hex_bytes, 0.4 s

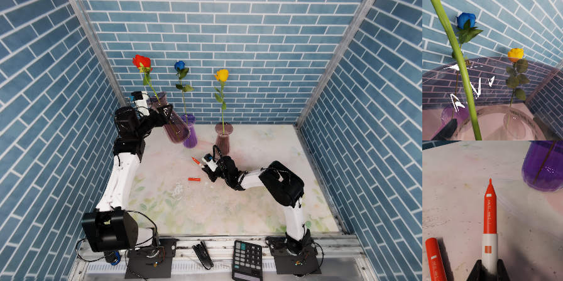R -24 840 499, -75 44 49, 55 1 83, 14. L -188 472 566, 47 4 88, 78 -48 -40, 70. Camera 888, 1 77 64, 100 -1 0

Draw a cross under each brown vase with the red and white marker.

A616AC48387ED4F7ECFFF8058088017FC807806B0D
